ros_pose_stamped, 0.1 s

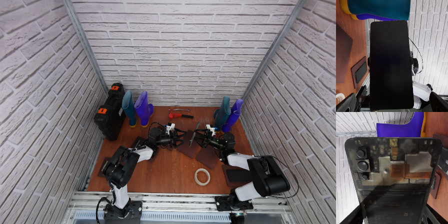R 343 -127 202, 50 87 -3, -6 0 -100, 73. L 324 -51 208, 9 -100 -1, 3 -1 100, 93. Camera -78 74 936, 64 -4 -77, -6 -100 1
right_pose: {position: {x: 0.3426, y: -0.1272, z: 0.2025}, orientation: {x: -0.689, y: 0.202, z: -0.164, w: 0.677}}
right_gripper: {position: 0.0733}
left_pose: {position: {x: 0.3241, y: -0.0513, z: 0.2078}, orientation: {x: 0.711, y: 0.042, z: 0.021, w: 0.702}}
left_gripper: {position: 0.0931}

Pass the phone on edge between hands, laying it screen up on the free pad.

right_pose: {position: {x: 0.3445, y: -0.1278, z: 0.2097}, orientation: {x: -0.685, y: 0.192, z: -0.180, w: 0.679}}
right_gripper: {position: 0.0602}
left_pose: {position: {x: 0.3241, y: -0.0512, z: 0.2078}, orientation: {x: 0.710, y: 0.042, z: 0.021, w: 0.702}}
left_gripper: {position: 0.0938}
